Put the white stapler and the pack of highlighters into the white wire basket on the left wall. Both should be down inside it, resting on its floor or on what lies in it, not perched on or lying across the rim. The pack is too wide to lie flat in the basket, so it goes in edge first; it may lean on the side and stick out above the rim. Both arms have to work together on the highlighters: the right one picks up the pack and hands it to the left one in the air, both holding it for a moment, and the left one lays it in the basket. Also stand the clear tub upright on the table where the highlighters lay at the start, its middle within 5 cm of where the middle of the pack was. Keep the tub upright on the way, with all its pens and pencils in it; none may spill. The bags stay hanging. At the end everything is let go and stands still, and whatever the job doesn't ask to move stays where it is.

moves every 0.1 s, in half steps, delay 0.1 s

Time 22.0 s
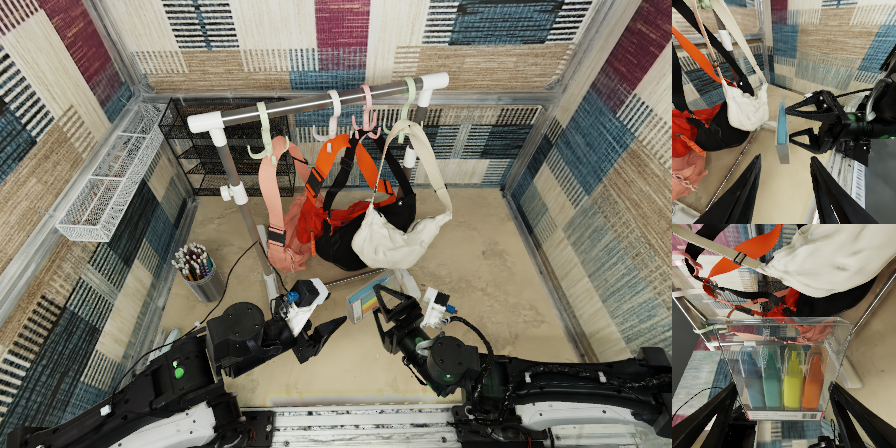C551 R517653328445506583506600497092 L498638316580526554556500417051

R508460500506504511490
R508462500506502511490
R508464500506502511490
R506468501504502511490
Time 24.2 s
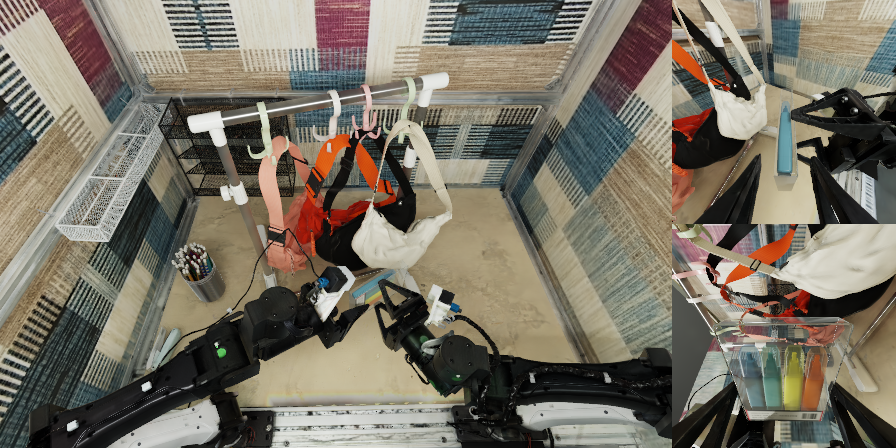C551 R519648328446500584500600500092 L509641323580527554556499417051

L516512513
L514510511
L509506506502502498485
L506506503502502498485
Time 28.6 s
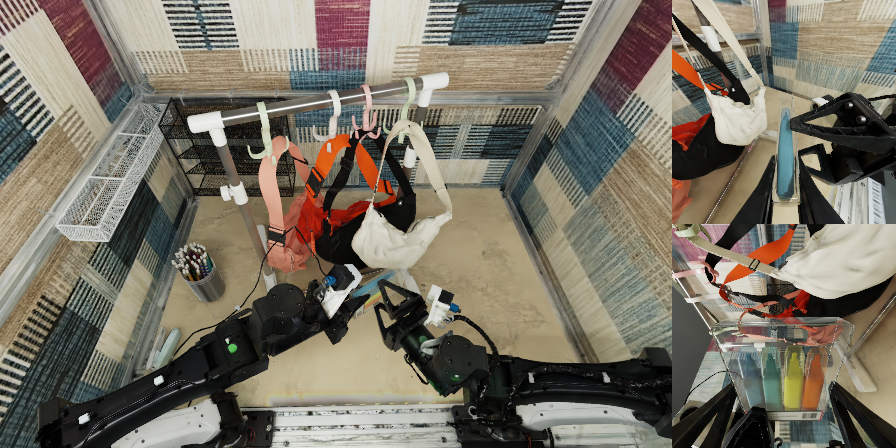C551 R518648328446501584501600499092 L511642325581525553555502416019

R506500491491500494500 L497504504504502503490
R509500485484500489500 L497506506509504508490
R513500484480502486500 L497504507516506511490
R511504488484502489500 L494506509518504514490
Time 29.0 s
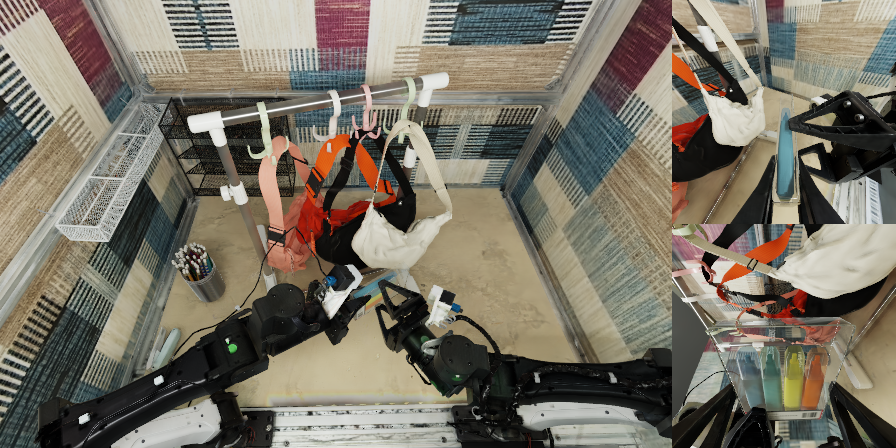C551 R519647327445506584504600496092 L512641324582524551553500415020

R511510486482502488500 L489508514523502519490
R513512486480504488500 L486508518530502522490
R516512483476504485500 L486508522536502525490
R515512485476502485500 L483508523538500526490
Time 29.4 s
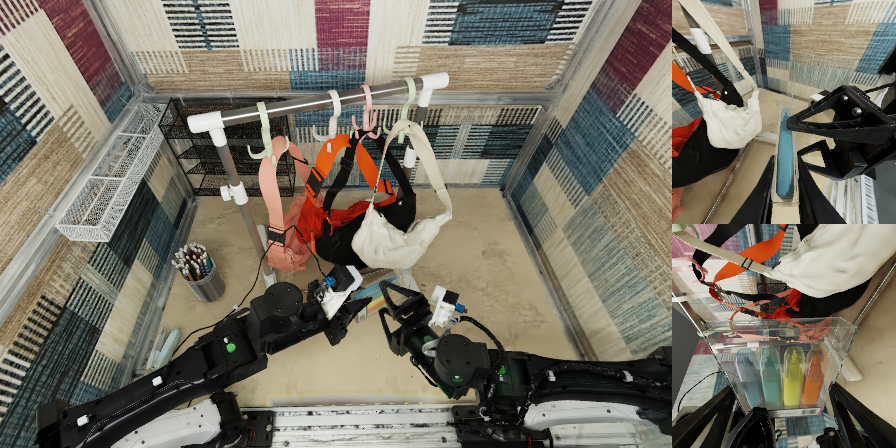C551 R520647325446514583508599489092 L512641323584524548549502413022

R514514489482502488500 L483508525536496525490
R513528494491504484500 L493486517520498504482
R509552496495504475500 L503444507512498480481
R507552497497502473500 L507426505508498469482
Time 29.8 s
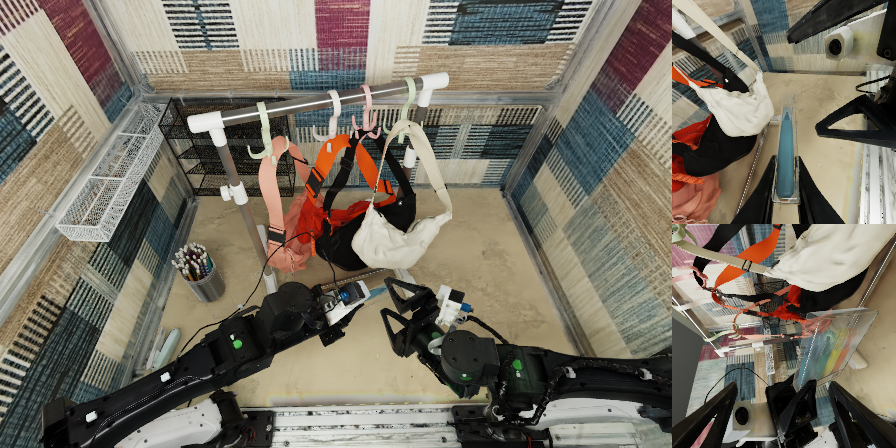C551 R521643323444517581502598481092 L509653326576540551544527414019

R506546501499504475500 L509422506505498464490
R506540501500504478500 L509422504503498464490
R506534501502504480500 L511426506505496464490
R508524502503502486500 L514434503504498468490
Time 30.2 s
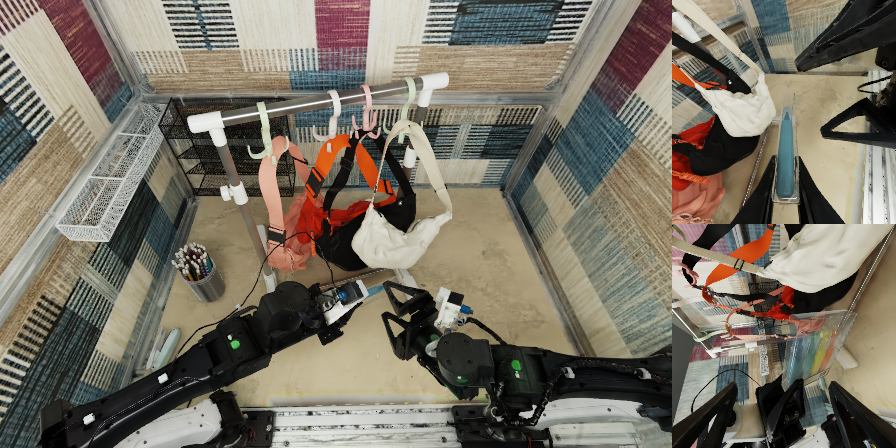C551 R521646323445521581508598480092 L508650326577536553546525415019

R507516503502502490500 L514446503505500474490
R506512503502502492500 L512460502503502482490
R504510503 L508470500504502489490
R502506502 L506480501503500493490
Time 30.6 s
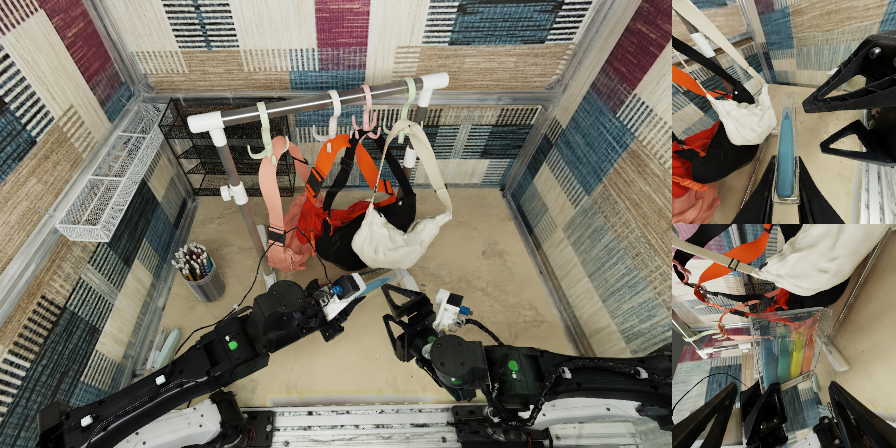C551 R521648323447523582512597480092 L510645327580529553549521415019

R500506500 L502486500
R500504500 L502494500
hold
hold
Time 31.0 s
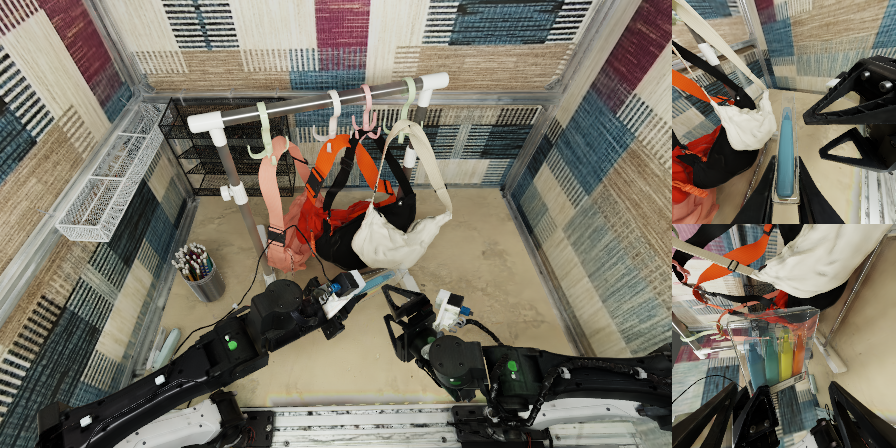C551 R522648323448523582513597481092 L510643327580526554549521416019

L498504502
L498504502
L500504502
L500504502
L500504500
L500504500
L500504500
L500504500
L500506500
L500506500
L500506500
L478500479
L455492461
L444486452
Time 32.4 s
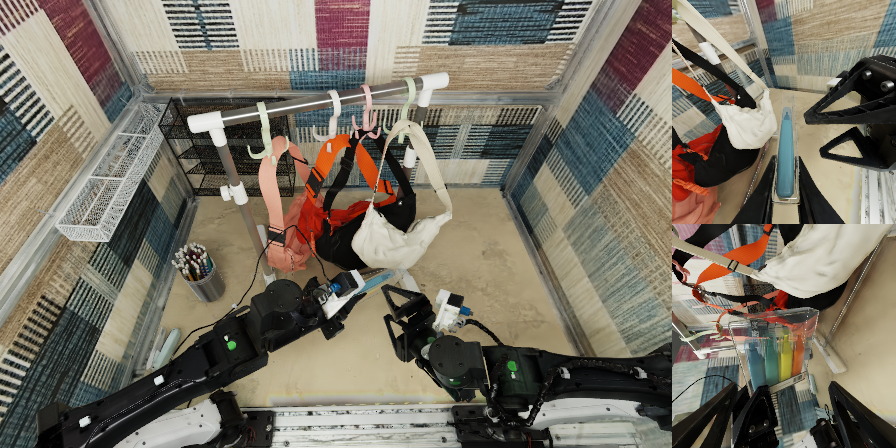C551 R522648323448523582513597481092 L508642325580527554550521416019

L431484454500496498490
L428496464496490501490
L434508473493488503490
R502508498508494489500 L427506486490478500490
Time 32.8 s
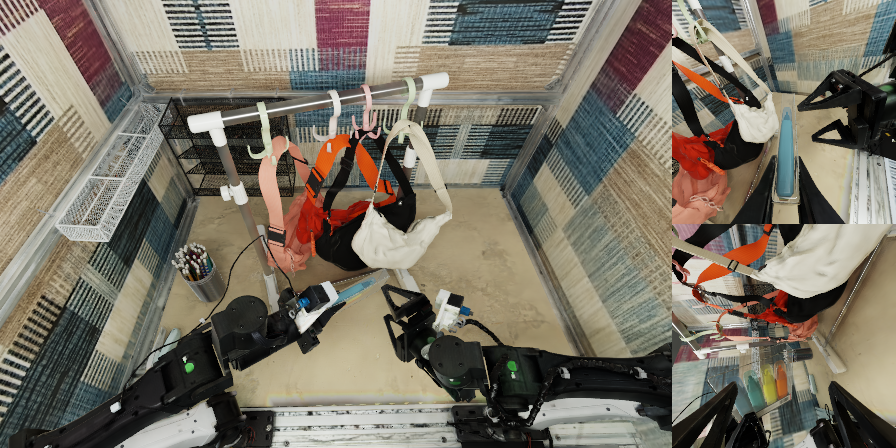C551 R522648323448523582513597481092 L497636318580522556552522417019

R507518495519490477500 L419498497491468494490
R507516495517490477500 L438500504491472496490
R509514494521488474500 L437496512491468492490
R508510491526486470500 L431494519492462490490
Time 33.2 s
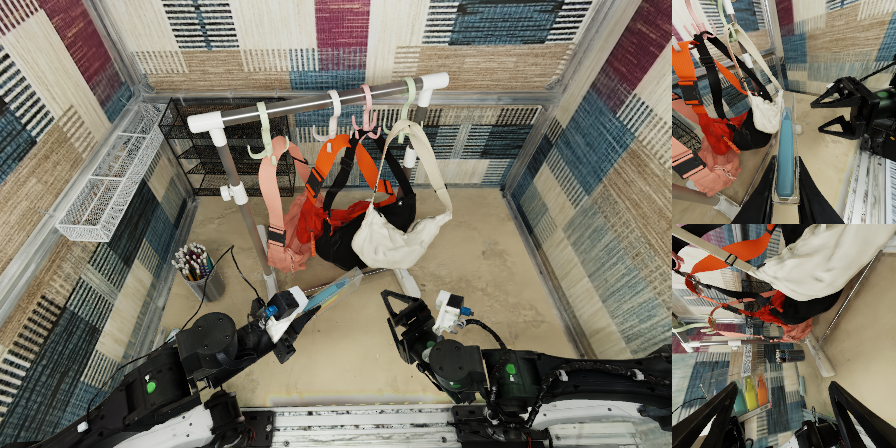C551 R523652323447523582525596488092 L487634317573520565562518424019

R512522490530484463500 L419490519492458488490
R512522490532482459500 L411482519493456484490
R512520492533482457500 L408480521493454484490
R510518492535482458500 L406484521492452486490
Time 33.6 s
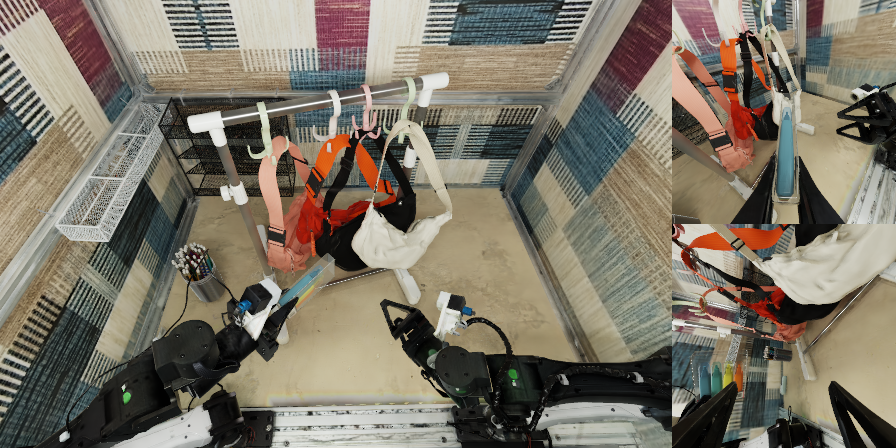C551 R525657322446523581544590504092 L475630319561516578577512437019

R508520489535482456500 L406484521494452489490
R508520489533480455500 L402484522494450489490
R510520490533482457500 L400482521496452489490
R510520490533482457500 L398482521496452491490
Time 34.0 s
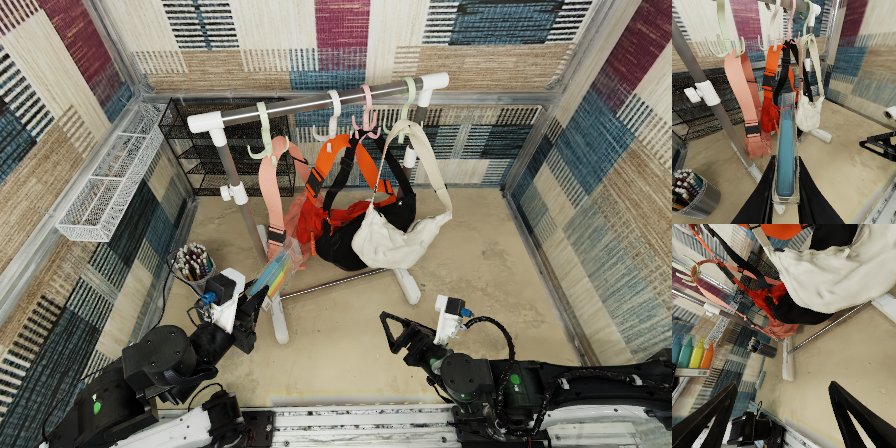C551 R527662320444522580562576522092 L462625322542514590590505457019

R506514491524484470500 L428492515495466495490
R505510493524486470500 L448490506495478495490
R505512493524484470500 L458488504495486495490
R503512493521486476500 L464492505494488497490
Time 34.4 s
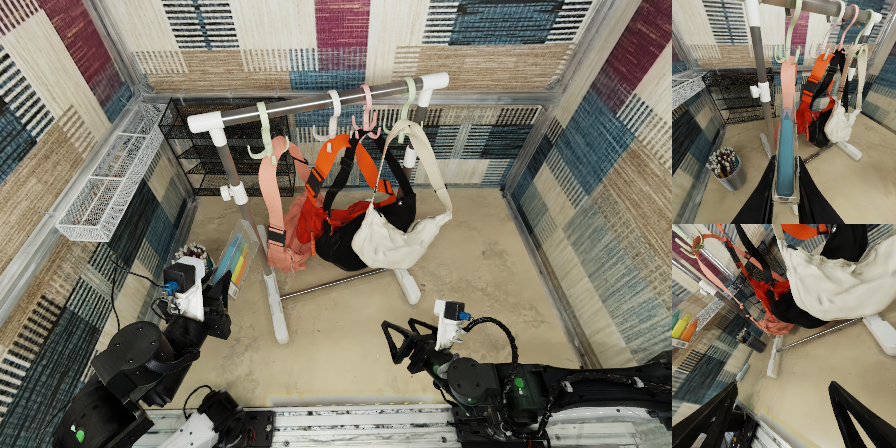C551 R529665319443522579571561535092 L445621325515513598599501484019

R504514491521486474500 L470486508496494497490
R502514490524484470500 L487486514496506499490
R502510490521486476500 L495488515494512499490
R503512493521486474500 L502482519496520497490
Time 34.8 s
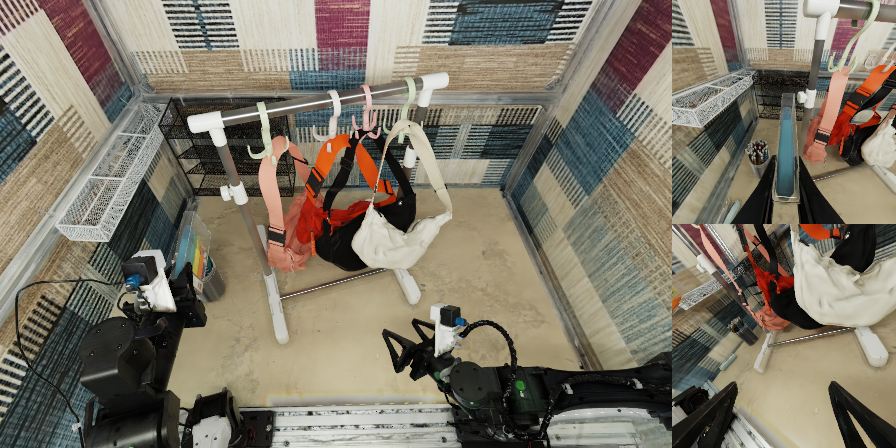C551 R531669319442522578577545545092 L429617325486513598599500514019

R504514491522486472500 L502476521498520498490
R503512493519486475500 L502480519500518498490
R506514491521486474500 L480478519500502498490
R506514491521486474500 L462478517500492498490
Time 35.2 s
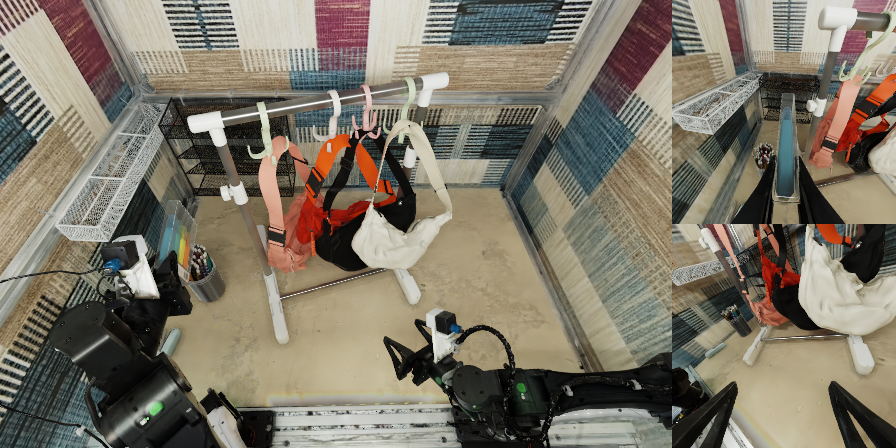C551 R532671318441522578580529553092 L427612328490513599599500510019

R506516491519486473500 L450476517502484498490
R503510494514490480500 L457484512502484498490
R503508494511492484500 L459488510502484498490
R501510494511492484500 L464484507502486500490
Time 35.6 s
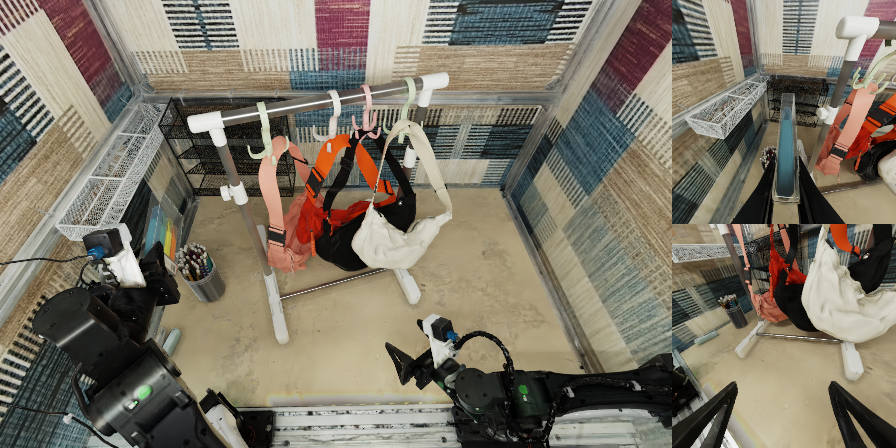C551 R533673317440522577580516558092 L421609329483513598599499517019

R503510494509492485500 L464480507504486501490
R505510497509494487500 L466484508502488500490
R503506496506494489500 L468490506502488498490
R503508496506494491500 L470490506502488498490
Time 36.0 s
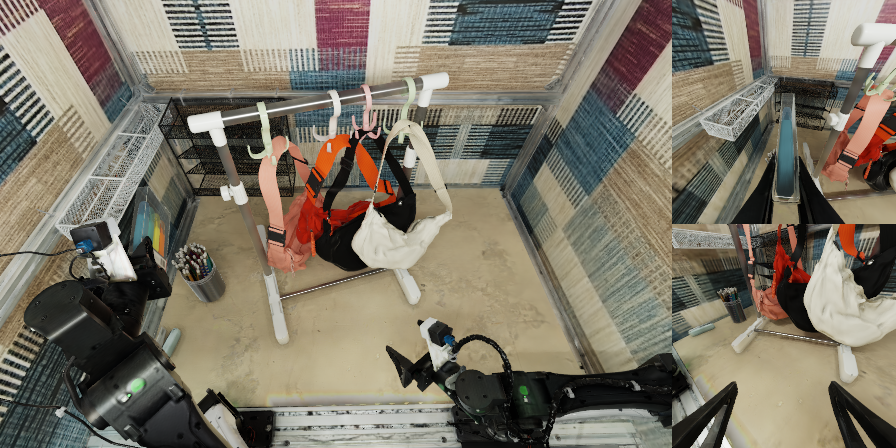C551 R533675317439522576579508561092 L417607330478513597597500522019

R503506496506494491500 L473490505502488498490
R503506494506494491500 L475488505502490498490
R501506494505494493500 L476488506502490500490
R499506496503496494500 L483492505502494500490
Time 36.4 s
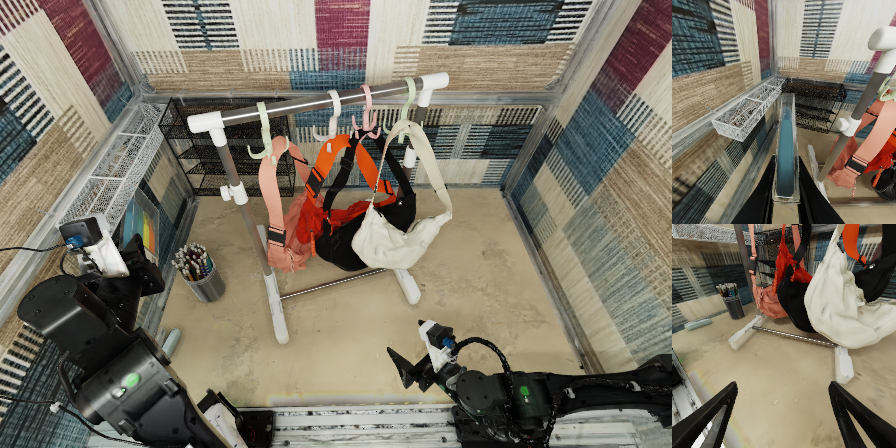C551 R533675316439523576578502562092 L414605330473513595596500528019

R500504498 L489496504
L493498505
L495496505
L495498503
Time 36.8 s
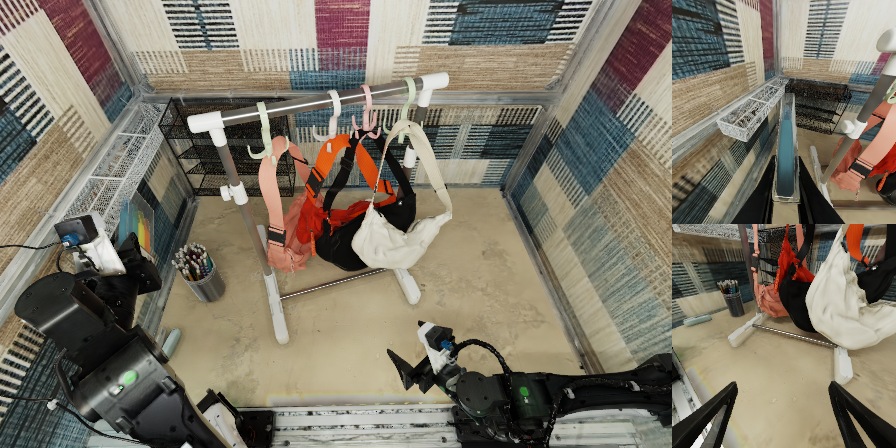C551 R534676316439523576578500563092 L413605331471513595596500529019

L495496503
L495498503
L499500504
L499502504
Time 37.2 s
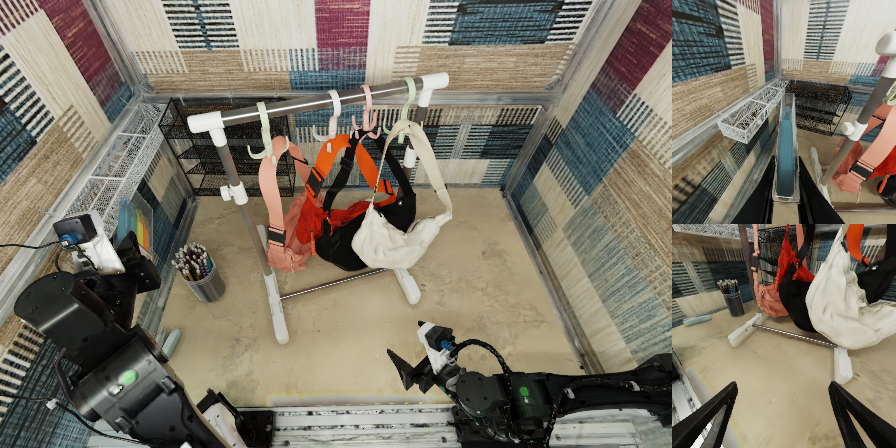C551 R534676316439523576578500563092 L413604331471512595596500529019

L500504502
L500506502
L502506502
L500506502
L498506502
L498506502
L500506502
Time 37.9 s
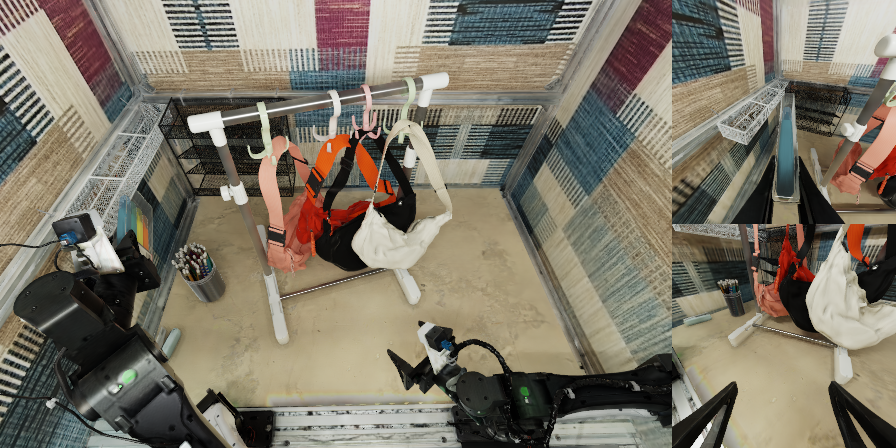C551 R534676316439523576578500563092 L413604331471512595596500529019

hold
hold
hold
hold
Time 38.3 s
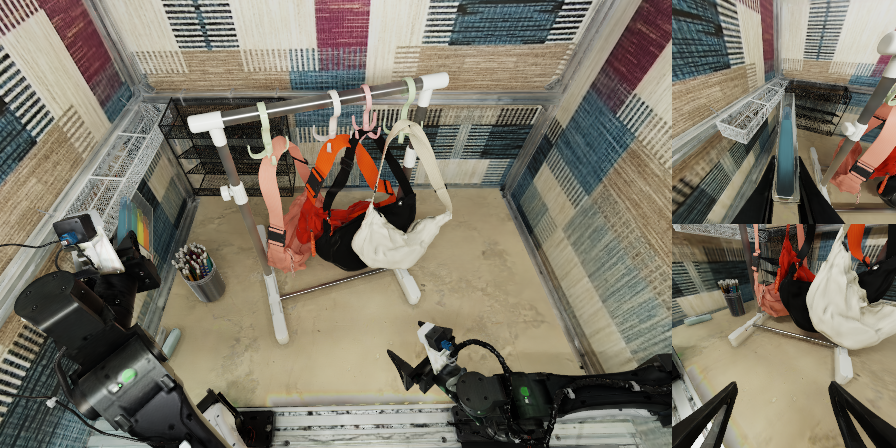C551 R534676316439523576578500563092 L413605331471512595596499529019

L484490521500506502490
L467480545500512502490
L453470564497516504490
L465470546501512506490
L472458541504514513490
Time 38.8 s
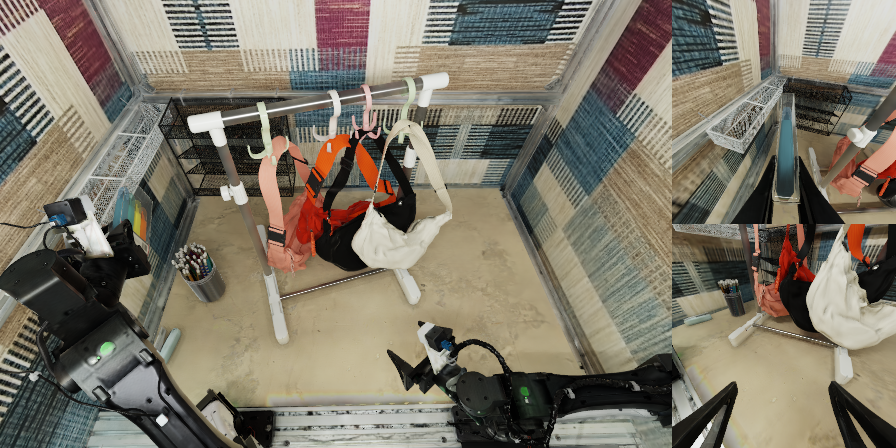C551 R534676316439523576578500563092 L404606341478517596597496523019

L476452540505516515490
L472434548506518520490
L481444533507514518490
L476460540503514515490
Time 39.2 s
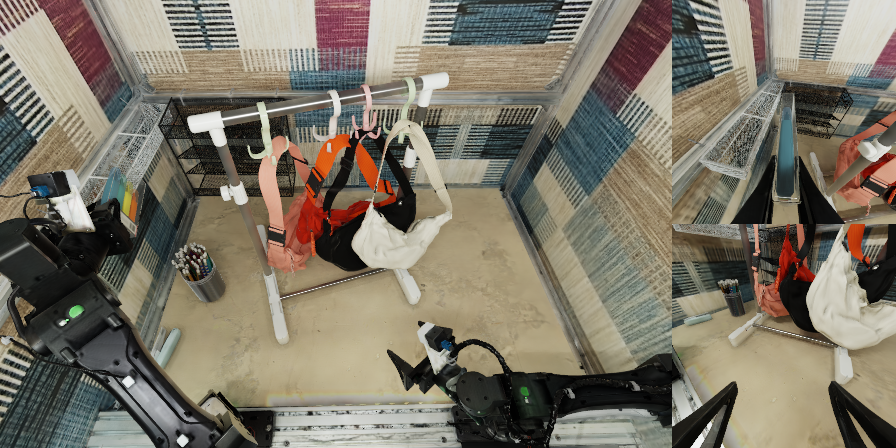C551 R534676316439523576578500563092 L398601349485516598599499516019

L475470546500514512490
L476452552503516515490
L472458562501514515490
L474468568502512513490
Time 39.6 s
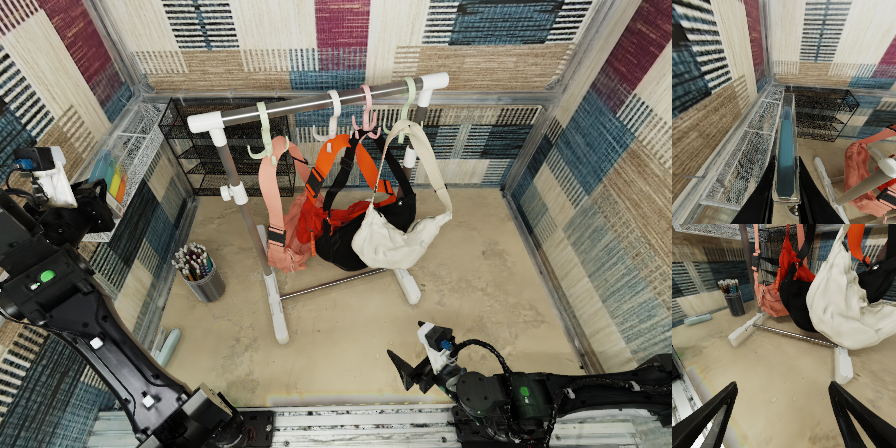C551 R534676316439523576578500563092 L391598359490517598599501510019

L478472563502510513490
L477476565502506513490
L475476566501502515490
L476478559501500515490
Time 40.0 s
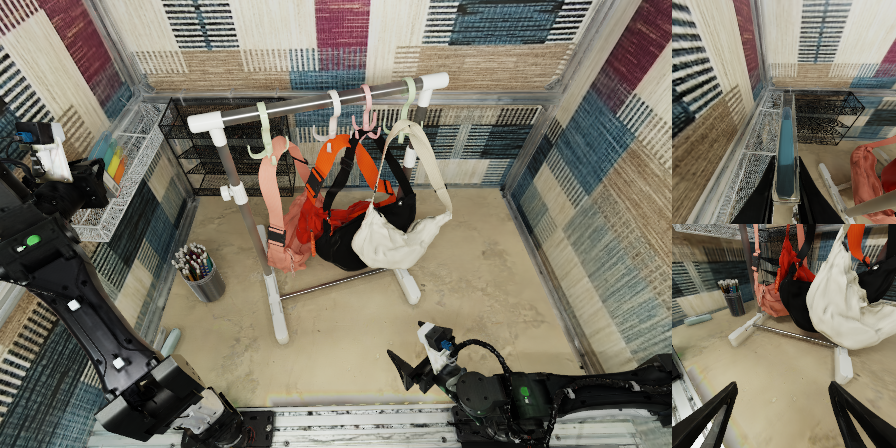C551 R534676316439523576578500563092 L387597371495518598600504504019

L474482562501498515490
L469484565502496513490
L472484560502496513490
L471488564500496512490
